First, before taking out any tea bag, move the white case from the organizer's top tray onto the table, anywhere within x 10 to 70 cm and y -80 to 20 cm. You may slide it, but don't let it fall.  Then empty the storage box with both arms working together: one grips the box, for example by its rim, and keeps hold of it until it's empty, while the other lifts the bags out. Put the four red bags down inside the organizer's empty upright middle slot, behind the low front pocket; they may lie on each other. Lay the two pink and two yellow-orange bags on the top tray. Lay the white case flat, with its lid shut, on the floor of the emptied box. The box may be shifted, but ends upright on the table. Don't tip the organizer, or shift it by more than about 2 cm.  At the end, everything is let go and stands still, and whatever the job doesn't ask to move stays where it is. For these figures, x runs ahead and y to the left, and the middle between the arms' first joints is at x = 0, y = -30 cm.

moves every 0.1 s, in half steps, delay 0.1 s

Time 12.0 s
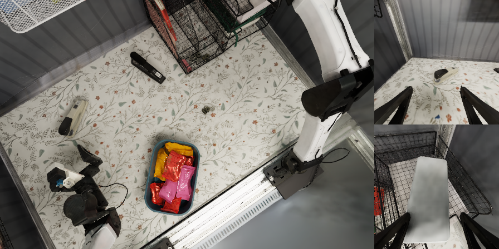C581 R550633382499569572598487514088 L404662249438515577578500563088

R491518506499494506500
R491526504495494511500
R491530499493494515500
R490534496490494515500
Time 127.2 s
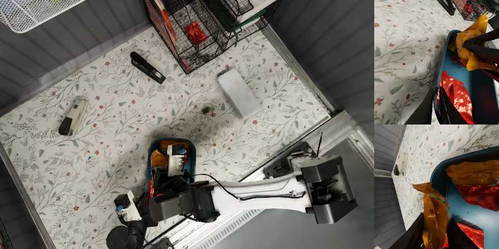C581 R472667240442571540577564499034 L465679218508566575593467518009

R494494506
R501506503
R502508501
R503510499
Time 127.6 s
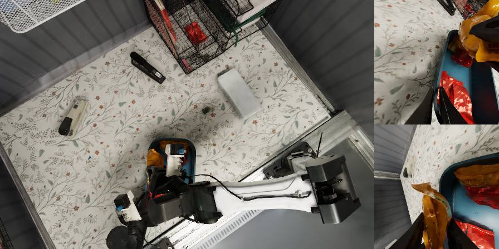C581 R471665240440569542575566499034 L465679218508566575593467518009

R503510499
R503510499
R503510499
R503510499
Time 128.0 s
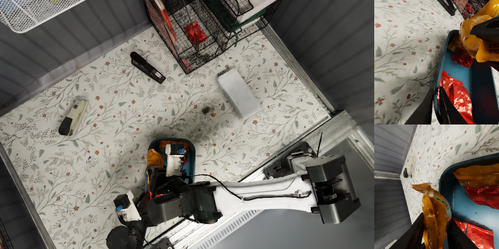C581 R471665240441569542575566499033 L464679218508566575593468519009

R503510499
R503510499
R502510501
R503510499
R503508499
R503508499
R502508501
R502506501
R503504499
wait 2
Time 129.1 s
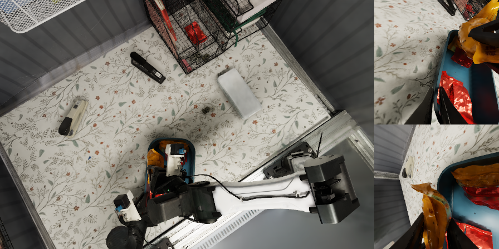C581 R471666241441569542576565499033 L464679218507566575593468519009

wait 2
R518486516501498494500
R535472534505496489500
R566450565508490484500
R588424590509488482500
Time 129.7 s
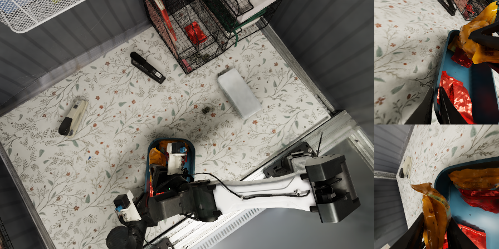C581 R475666244445572543580560501033 L464679218507566575593468519009

R604408610510486485500
R609410616511484486500
R618428616511482483500
R621440616510480480500
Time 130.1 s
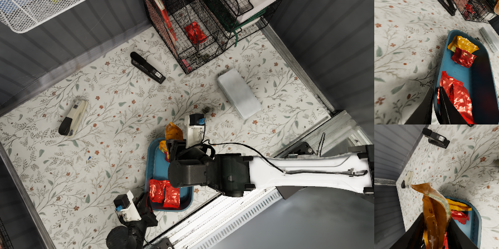C581 R492652266448572546582556505033 L464679218507566575593468519009

R621448611509480478500
R621450609509478475500
R615448607506476475500
R609444606503476476500
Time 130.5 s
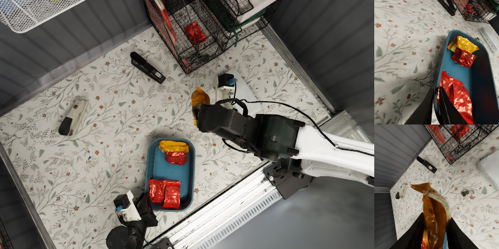C581 R512645289456575549588547508033 L464679218507566575593468519009

R599426609505476484500
R593410612510476492500
R594408618517478496500
R595414623520480498505
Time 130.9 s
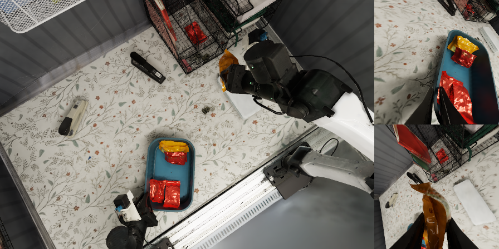C581 R531634312461576552591540509033 L464679218507566575593468519009

R595424630527482495500
R596428638532484494500
R592442640532484490500
R586450646534488488500
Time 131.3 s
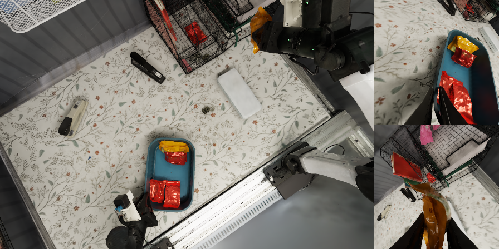C581 R552627336467573560593534511033 L464679218507566575593468519009

R561464647532488487500
R541470649530488486500
R516472652526490488500
R501470656525494490500
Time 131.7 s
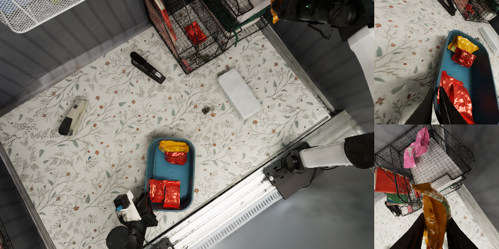C581 R563629360473571565596524514033 L464679218507566575593468519009

R483472645525496494500
R470476630521498497500
R461486612516498501500
R455494602513498501500
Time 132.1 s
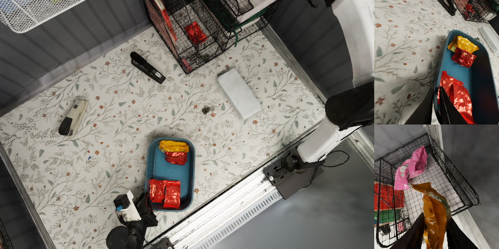C581 R561630383475567570597520516033 L464679218507566575593468519009

R451504582512496503500
R449506570511496505500
R463514540507496504500
R476518520502498504500
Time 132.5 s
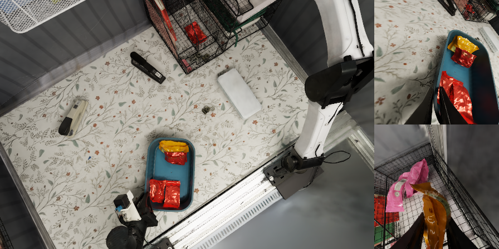C581 R555635396474565572597519518033 L464679218507566575593468519009

R483506504
R485494505504498505500
R486482508507498504500
R484482507507498504500
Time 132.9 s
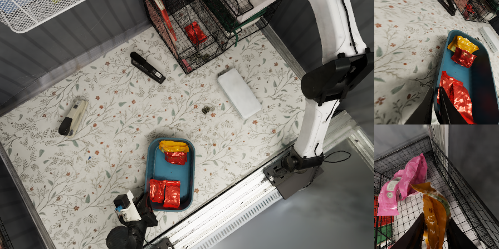C581 R555638395475567570597518518032 L464679218507566575593468519009

R484482507507498504515
R484482507506498506515
R486482508507498504510
R490484508507498504500
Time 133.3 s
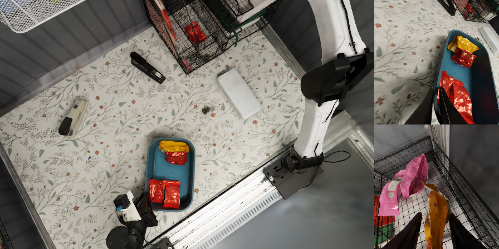C581 R554637395474566571597519518046 L464679218507566575593468519009

R495490504
R496496502
R503462499507498504500
R507428497511498505500
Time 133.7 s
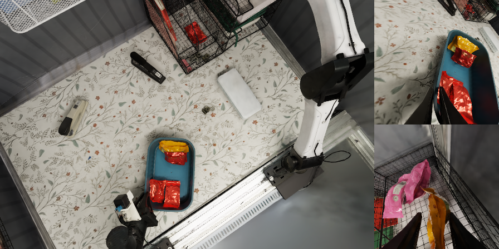C581 R553635396473563573596519519046 L464679218507566575593468519009

R522430457506494501500
R537456415495494497500
R542484338481478481500
R548454294486464473500
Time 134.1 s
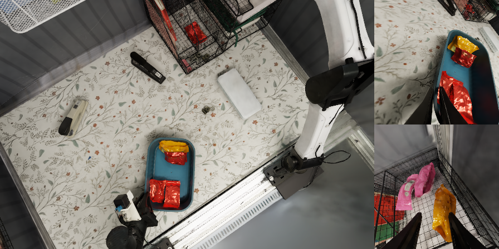C581 R555632386471566569596519522046 L464679218507566575593468519009

R524446262494438461500
R498464246494416454500
R451504257492398445500
R416538273488386440500
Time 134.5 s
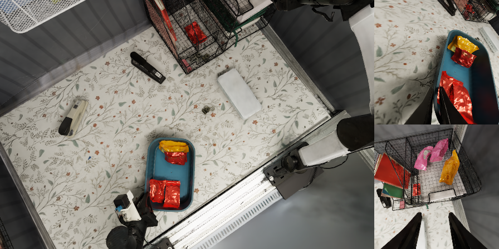C581 R558622351465573559586501550046 L464679218507566575593468519009

R375564281487374442508
R367574280487370445508
R367578282490364449510
R371576287492362453507
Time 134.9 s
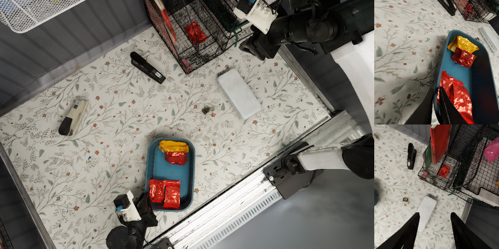C581 R532631319456585528534487593056 L464679218507566575593468519009

R380584295494358454510
R385600303491356450506
R391604312491354450509
R397596318494354454506
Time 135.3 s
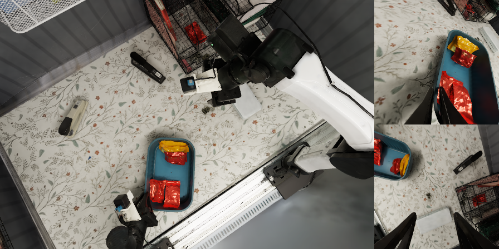C581 R507645288466594495458490590068 L464679218507566575593468519009

R409594321495360459507
R420596323496366462500
R447586351496394469500
R470574382496418472500
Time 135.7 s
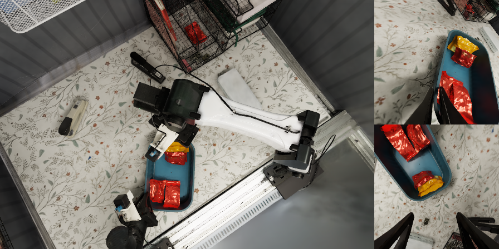C581 R484661259488597479409498541075 L464679218507566575593468519009

R510540438498452477500
R531510481497476482500
R547496504497490482500
R543492506498496485500
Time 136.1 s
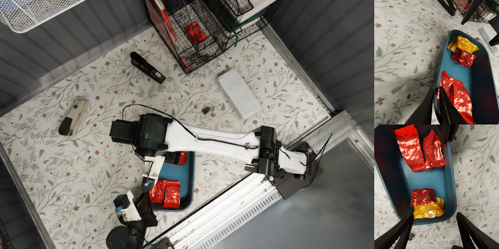C581 R480667251496597477403501523075 L464679218507566575593468519009

R540494504498496485500
R540494504498498485500
R536494503498498485500
R529494502497500489500
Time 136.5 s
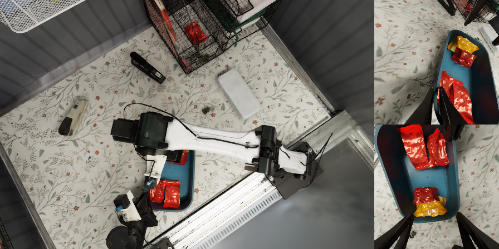C581 R483667252499597477402504522075 L464679218507566575593468519009

R519496500500500493500
R511500497
R507500497
R505500496
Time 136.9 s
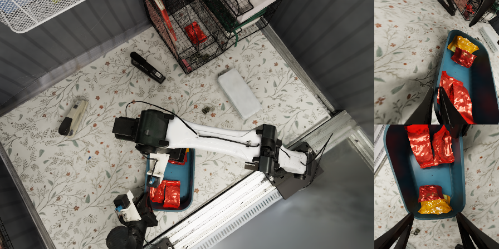C581 R485666252502597477403507521075 L464679218507566575593468519009

hold
hold
R497494501
R494494501
